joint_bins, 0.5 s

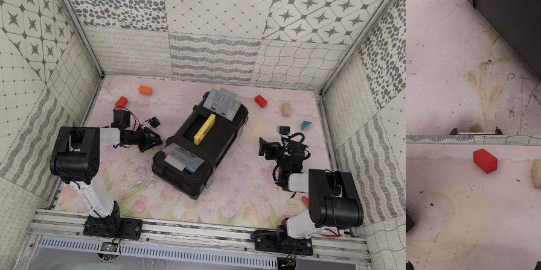R joints 1 90 20 46 -10 -1, 378 -274 86, 89 17 -41, 16 -99 -6, 93. L joints 3 104 47 -6 44 51, 361 206 41, 36 -68 -64, -86 -50 5, 28. Camera -121 -6 934, 51 2 -86, 8 -100 2

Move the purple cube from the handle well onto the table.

128 128 128 128 128 128 255 128 132 126 134 128 127 44
